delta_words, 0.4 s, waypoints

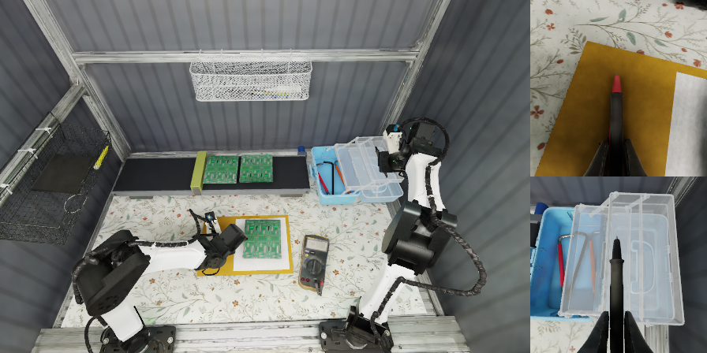R 399 676 608, -4 78 63, 100 1 6, 12. L -172 860 407, -15 76 63, 96 -4 27, 12. Camera 891, -1 78 63, 100 1 0

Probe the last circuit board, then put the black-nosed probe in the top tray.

R right 55 down 25 away 60 tipaway 2 close 12 L left 6 down 7 away 2 tipaway 1 ccw 1 tipleft 2 close 12
